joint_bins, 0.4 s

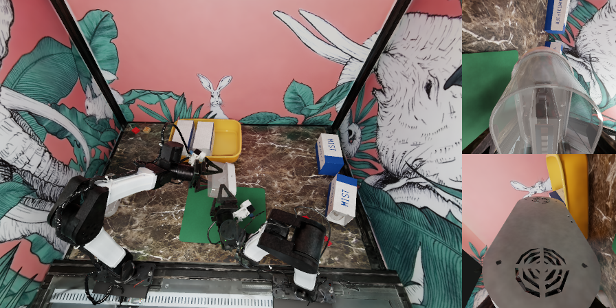R joints 69 105 27 80 53 109, 260 -4 163, 96 27 1, -9 34 -94, 61. L joints -22 95 54 2 53 -59, 316 23 166, 10 -92 -37, 10 -36 93, 94. Camera -106 -73 878, 60 5 -80, 8 -100 0

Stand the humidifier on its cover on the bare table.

128 127 127 127 126 128 54 128 128 127 129 128 128 141
